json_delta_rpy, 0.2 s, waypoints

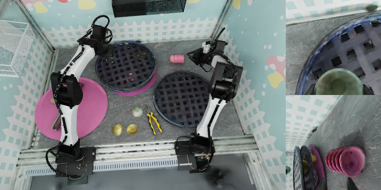R 532 -363 91, 65 57 -50, -16 -54 -83, 28. L 560 135 140, 56 -10 -82, -18 -98 -1, 57. Camera -139 -50 899, 46 -1 -89, -6 -100 -2

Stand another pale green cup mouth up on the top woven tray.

{"right": {"position": {"x": 0.0, "y": 0.5, "z": -0.3}, "rotation": {"roll": 0.1, "pitch": 0.0, "yaw": 0.9}}, "left": {"position": {"x": 1.2, "y": -0.5, "z": 0.5}, "rotation": {"roll": -0.1, "pitch": -0.1, "yaw": 0.1}, "grip": 0.51}}
